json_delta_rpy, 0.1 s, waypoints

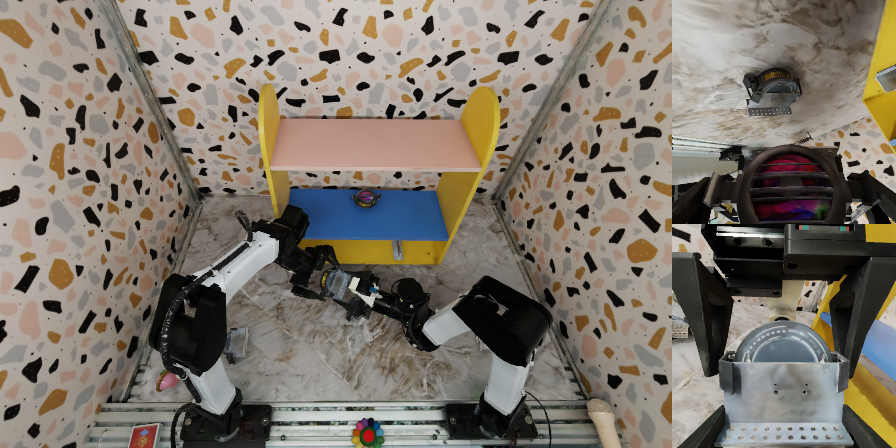R 288 35 134, 44 90 -9, 87 -40 29, 75. L 296 74 152, -6 -64 -76, 88 -39 26, 94. Camera -116 65 880, 64 -1 -77, -1 -100 1

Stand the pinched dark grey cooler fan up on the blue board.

{"right": {"position": {"x": 0.1, "y": -0.1, "z": 0.9}, "rotation": {"roll": 0.2, "pitch": 0.1, "yaw": -0.9}, "grip": 0.72}, "left": {"position": {"x": 3.6, "y": 0.5, "z": -1.8}, "rotation": {"roll": -2.5, "pitch": 0.9, "yaw": -0.9}, "grip": 1.00}}
